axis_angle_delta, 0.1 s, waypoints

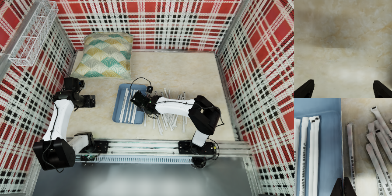R 241 -7 69, 51 14 -85, -8 -97 -21, 2. L 223 331 126, 36 2 -93, 8 -100 0, 86. Camera -186 -32 944, 48 1 -88, 1 -100 -1

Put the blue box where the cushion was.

right position: -0.1 -2.6 -0.1; rotation: 0.86 -0.16 0.49 0.5; gripper: 0.0
left position: 0.0 0.0 0.0; rotation: 0.80 -0.46 0.39 0.7; gripper: 8.7
